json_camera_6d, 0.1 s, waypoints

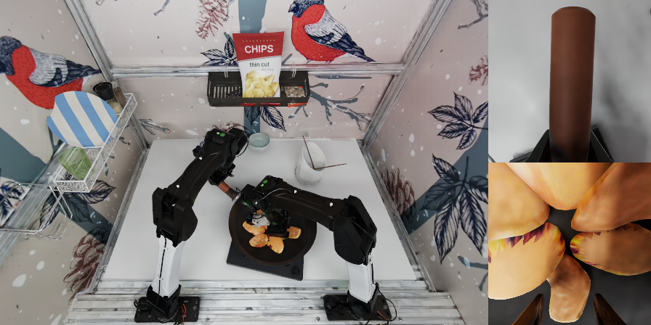R 144 237 820, 38 60 70, 19 -80 57, 47. L -108 62 865, -28 46 84, 60 -60 53, 31. Camera 884, -1 -64 -77
{"right": {"position": [0.144, 0.237, 0.820], "rotation": [-0.904, 0.083, 0.419, 0.193, -0.796, 0.574], "gripper": 0.047}, "left": {"position": [-0.108, 0.062, 0.865], "rotation": [-0.753, -0.650, 0.105, 0.596, -0.604, 0.529], "gripper": 0.031}}

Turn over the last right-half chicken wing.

{"right": {"position": [0.145, 0.237, 0.819], "rotation": [-0.903, 0.089, 0.420, 0.191, -0.792, 0.579], "gripper": 0.047}, "left": {"position": [-0.108, 0.063, 0.865], "rotation": [-0.754, -0.650, 0.096, 0.591, -0.608, 0.530], "gripper": 0.025}}
